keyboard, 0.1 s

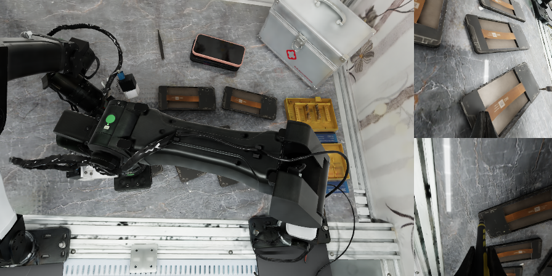R -58 612 141, 3 100 1, -14 0 99, 14. L -109 685 280, 70 63 -33, 3 -49 -87, 0. Camera 707, 14 93 35, 99 -15 0

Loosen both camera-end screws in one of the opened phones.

R> q12 x14
